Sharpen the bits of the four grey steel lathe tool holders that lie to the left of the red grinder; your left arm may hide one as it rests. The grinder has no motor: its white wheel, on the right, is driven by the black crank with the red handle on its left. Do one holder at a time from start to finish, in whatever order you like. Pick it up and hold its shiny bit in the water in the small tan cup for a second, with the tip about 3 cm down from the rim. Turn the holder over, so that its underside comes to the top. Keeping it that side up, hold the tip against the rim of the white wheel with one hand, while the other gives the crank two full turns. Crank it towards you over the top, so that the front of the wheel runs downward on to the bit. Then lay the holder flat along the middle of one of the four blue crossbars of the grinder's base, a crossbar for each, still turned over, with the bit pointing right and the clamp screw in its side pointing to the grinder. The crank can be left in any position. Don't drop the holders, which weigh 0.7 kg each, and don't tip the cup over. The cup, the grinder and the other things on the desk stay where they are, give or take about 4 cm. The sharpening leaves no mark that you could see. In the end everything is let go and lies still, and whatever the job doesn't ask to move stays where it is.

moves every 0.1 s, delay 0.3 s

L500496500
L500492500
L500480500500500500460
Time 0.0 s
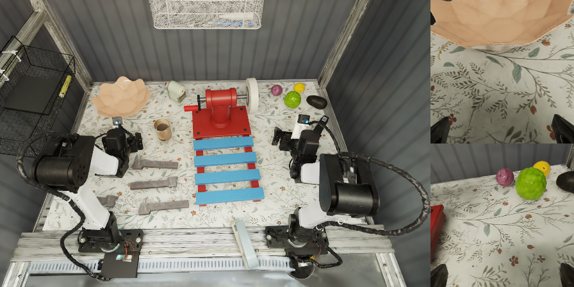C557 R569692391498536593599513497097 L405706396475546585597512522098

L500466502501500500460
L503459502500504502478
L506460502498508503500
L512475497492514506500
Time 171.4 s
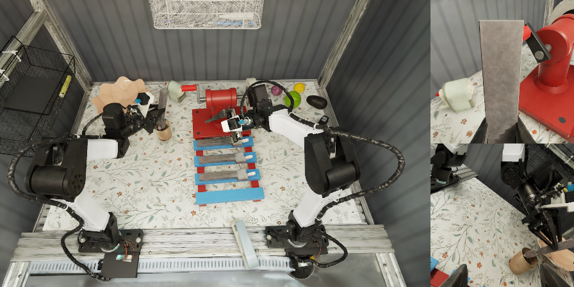C557 R494661366404519481474445579062 L450670404565516574573515433024

R489499508 L501473496496502501490
R484500511 L505482489498506501490
R480500514 L508483481504511502490
R478500517 L513489469510516502490
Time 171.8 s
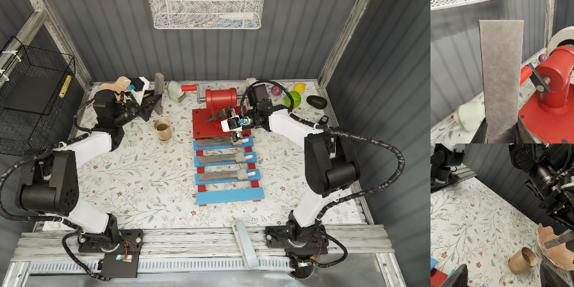C557 R493661367403519482474445579062 L450654404565511575573519434024

R477497519 L518495460515520503490
R477496518 L521502452517523503490
R476496518 L523504450519524503490
R482497515502500502500 L517498463516518503490
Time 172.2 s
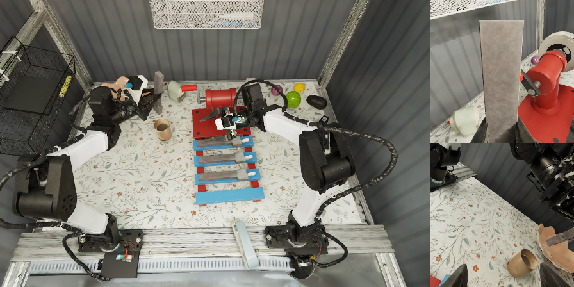C557 R489662369404519481474446580062 L451651400571509570567521429024

R483497515 L516494464518517503490
R484497514 L515493465518516502490
R484496513 L514498466516515502490
R484496512 L514503468512514502490
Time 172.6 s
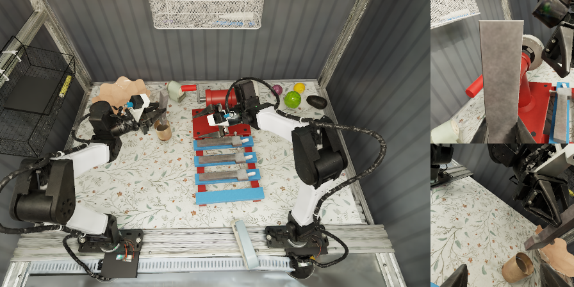C557 R483662372404519481474446580062 L457654388583502555552531420024

R486497511 L513505473510513502490
R487497511 L511507478508510502490
R488498510 L509509483505508502490
R489498509 L508513487502507502490
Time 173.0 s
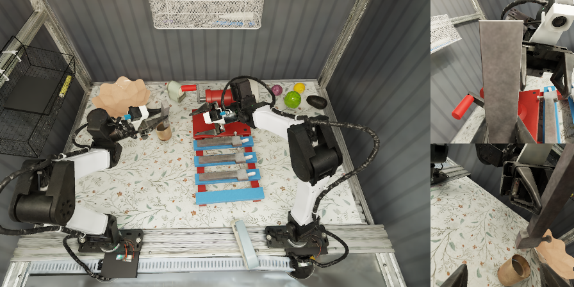C557 R480662375404518481474445580062 L460652378591494542540545420024

R491498508 L507515492498504502490
R491498508 L506518494497504501490
R491498508 L506521496495503501490
R490498508 L506522496495503501490
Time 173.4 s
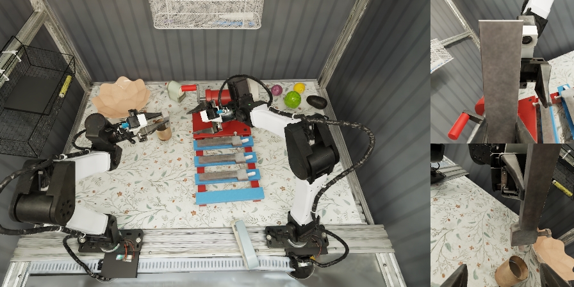C557 R478661376404518481474446580062 L461649372594490532531556424024

R491498508 L506522498493503501490
R492498507 L505522501491501501490
R493498507 L504522504489499500490
R493498506 L503522507488498500490
